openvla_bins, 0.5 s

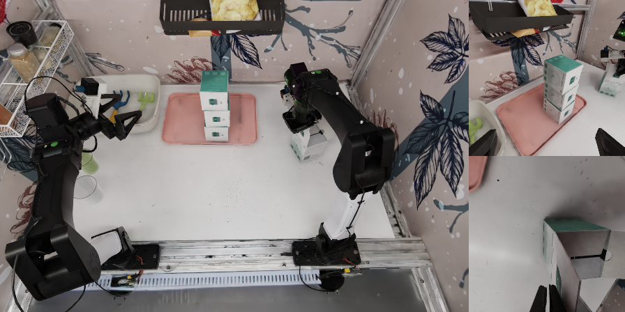R 214 -89 884, 12 38 92, 91 -40 5, 2. L -292 -135 725, 66 -52 54, 74 56 -37, 88. Camera 867, 1 -53 -85

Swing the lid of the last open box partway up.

172 116 144 129 127 129 7 128 128 128 128 128 128 255
